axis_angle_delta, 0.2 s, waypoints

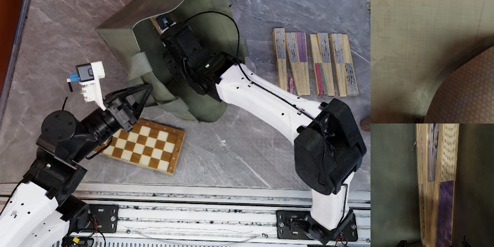R 424 56 132, 70 25 -67, 52 -82 23, 44. L 256 118 251, 71 -71 -3, -43 -46 77, 18. Camera -2 22 817, 31 2 -95, 3 -100 -1

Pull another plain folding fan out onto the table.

right position: 1.3 0.8 -1.6; rotation: -0.58 -0.44 -0.69 3.6; gripper: 4.5
left position: -0.1 -0.1 0.0; rotation: -0.02 0.11 -0.99 0.7; gripper: 0.0
